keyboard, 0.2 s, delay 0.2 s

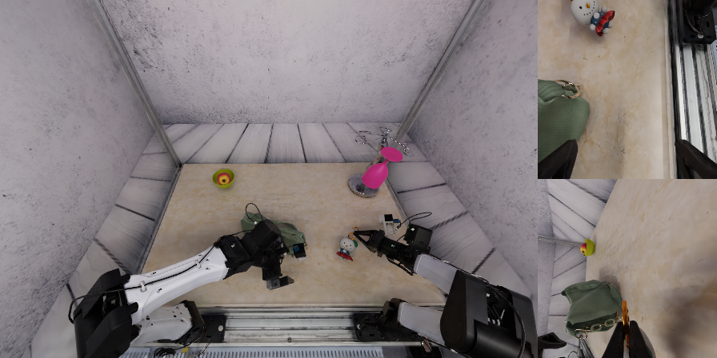R 330 705 338, -65 41 64, 50 86 -4, 3. L 55 663 212, 66 75 4, 7 0 -100, 86. Camera 803, -1 75 66, 100 1 0

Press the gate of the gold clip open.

R> d15 f3 w9 k1 e1 x3
